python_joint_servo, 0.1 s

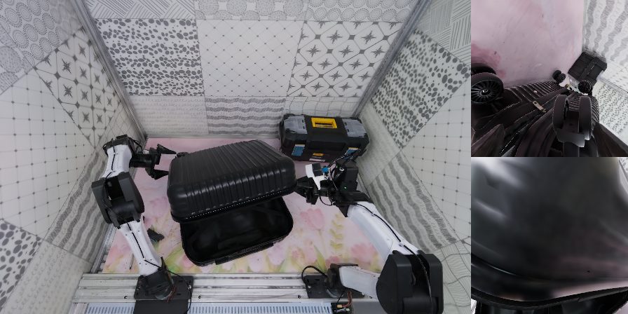R joints 0 70 45 -3 -79 -28, 271 -136 259, 16 98 -9, 99 -16 -4, 0. L joints 21 122 107 -72 56 -27, 444 331 159, 32 -77 -56, 59 -30 75, 87. Camera -106 62 887, 62 -1 -78, -1 -100 1
right.servo_j([0.006, 1.222, 0.777, -0.059, -1.380, -0.484])
right.gripper.move(0.000)
left.servo_j([0.367, 2.129, 1.862, -1.255, 0.979, -0.472])
left.gripper.move(0.087)

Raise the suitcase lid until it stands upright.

right.servo_j([0.029, 1.215, 0.812, 0.098, -1.331, -0.346])
left.servo_j([0.396, 2.033, 1.826, -1.213, 1.021, -0.193])
left.gripper.move(0.088)
